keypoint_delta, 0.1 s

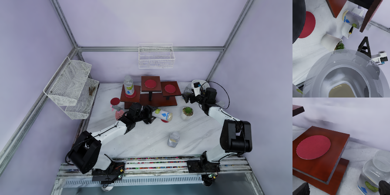R 323 691 591, -46 34 82, 88 3 48, 91. L 68 696 417, 82 37 44, 10 -84 53, 62. Camera 883, 1 79 62, 100 -1 0

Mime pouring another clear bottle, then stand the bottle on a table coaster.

R548547501510504515527503501 L501500501501527475510459518
